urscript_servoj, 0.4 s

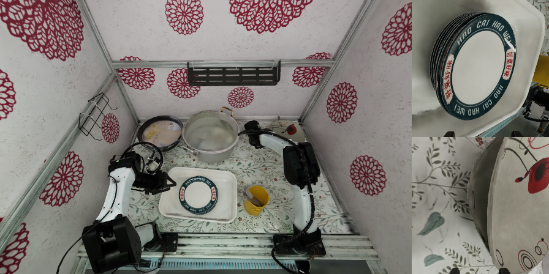R joints 18 128 96 -37 46 0, 507 -264 78, 49 -60 -63, -3 -74 67, 27. L joints 17 69 53 -79 45 7, 186 237 165, 14 -69 -71, 12 -70 70, 40. Camera -122 61 857, 64 3 -76, 2 -100 -2
servoj([0.3118, 2.2411, 1.6764, -0.6484, 0.8038, -0.0059]) # right
rq_move(182) # right
servoj([0.2889, 1.2052, 0.9262, -1.3706, 0.7771, 0.1163]) # left
rq_move(148) # left

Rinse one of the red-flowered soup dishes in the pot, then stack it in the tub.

servoj([0.3040, 2.2654, 1.6773, -0.5009, 0.9101, -0.1165]) # right
servoj([0.2839, 1.2145, 0.9329, -1.3948, 0.7100, 0.1224]) # left
rq_move(147) # left
